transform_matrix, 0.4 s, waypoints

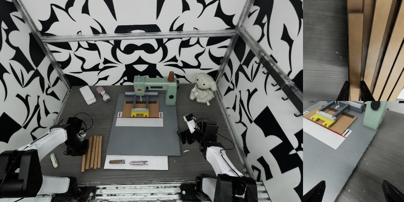R 295 -261 105, 71 39 -59, 48 -88 0, 89. L 197 305 40, -2 -1 -100, 14 -99 1, 15. Camera -132 -77 875, 64 0 -77, -2 -100 -2
right matrix: 0.514 0.484 0.708 0.295 0.280 -0.875 0.395 -0.261 0.811 -0.004 -0.585 0.105; gripper: 0.089
left matrix: 0.990 0.138 -0.017 0.197 0.138 -0.990 -0.014 0.305 -0.019 0.012 -1.000 0.040; gripper: 0.015

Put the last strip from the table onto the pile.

right matrix: 0.512 0.488 0.707 0.295 0.282 -0.873 0.399 -0.261 0.812 -0.005 -0.584 0.106; gripper: 0.090
left matrix: 0.994 0.112 -0.014 0.208 0.112 -0.994 -0.005 0.305 -0.015 0.003 -1.000 0.037; gripper: 0.010
